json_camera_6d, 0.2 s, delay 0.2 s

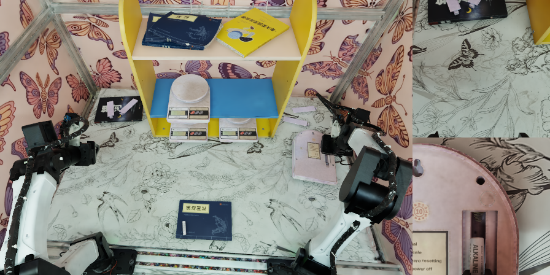R 464 46 931, 8 21 98, 98 16 -11, 9. L -374 33 768, 4 -16 99, 100 4 -4, 60. Camera 848, -1 -57 -82
{"right": {"position": [0.464, 0.046, 0.931], "rotation": [0.177, -0.966, 0.191, 0.981, 0.157, -0.114], "gripper": 0.009}, "left": {"position": [-0.374, 0.033, 0.768], "rotation": [0.032, -0.987, -0.160, 0.999, 0.038, -0.035], "gripper": 0.060}}

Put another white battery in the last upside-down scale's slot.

{"right": {"position": [0.467, 0.044, 0.941], "rotation": [0.180, -0.963, 0.198, 0.980, 0.159, -0.117], "gripper": 0.000}, "left": {"position": [-0.374, 0.033, 0.768], "rotation": [0.032, -0.987, -0.160, 0.999, 0.038, -0.035], "gripper": 0.060}}
